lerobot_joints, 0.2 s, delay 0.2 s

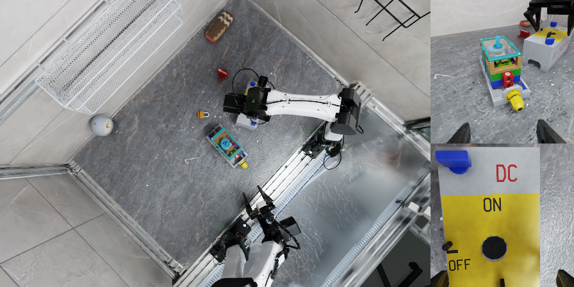R joints 32 113 92 -76 17 98, 319 -169 105, 5 -32 -95, -91 -41 8, 95. L joints -110 77 25 -32 -79 -84, 94 90 115, 91 -35 -20, -36 -93 -1, 60. Camera 289 91 928, 5 -5 -100, -73 -68 0
{"right_j1.pos": 31.6, "right_j2.pos": 112.6, "right_j3.pos": 91.7, "right_j4.pos": -76.5, "right_j5.pos": 17.4, "right_j6.pos": 97.6, "right_grip.pos": 99, "left_j1.pos": -109.9, "left_j2.pos": 77.0, "left_j3.pos": 24.6, "left_j4.pos": -32.5, "left_j5.pos": -78.8, "left_j6.pos": -84.1, "left_grip.pos": 63}

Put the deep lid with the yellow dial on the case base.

{"right_j1.pos": 31.7, "right_j2.pos": 110.9, "right_j3.pos": 92.3, "right_j4.pos": -74.2, "right_j5.pos": 21.9, "right_j6.pos": 97.4, "right_grip.pos": 100, "left_j1.pos": -109.9, "left_j2.pos": 77.0, "left_j3.pos": 24.6, "left_j4.pos": -32.5, "left_j5.pos": -78.8, "left_j6.pos": -84.1, "left_grip.pos": 62}
